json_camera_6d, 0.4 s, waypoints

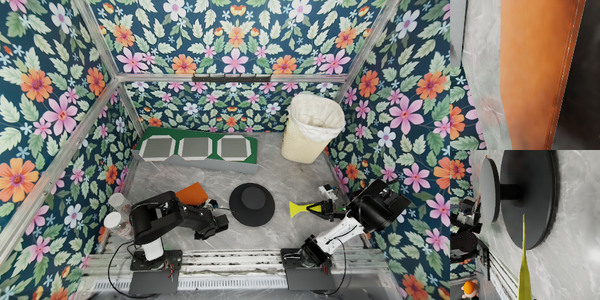R 367 256 815, -88 7 47, 42 58 70, 7. L -169 272 878, -49 -25 83, 30 85 43, 23. Camera 898, 1 -64 -77
{"right": {"position": [0.367, 0.256, 0.815], "rotation": [0.228, -0.813, 0.535, 0.421, 0.578, 0.699], "gripper": 0.007}, "left": {"position": [-0.169, 0.272, 0.878], "rotation": [0.817, -0.460, 0.347, 0.296, 0.852, 0.432], "gripper": 0.023}}

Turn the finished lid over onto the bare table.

{"right": {"position": [0.361, 0.252, 0.804], "rotation": [0.233, -0.786, 0.572, 0.372, 0.616, 0.695], "gripper": 0.000}, "left": {"position": [-0.153, 0.266, 0.821], "rotation": [0.814, -0.448, 0.370, 0.305, 0.871, 0.385], "gripper": 0.032}}
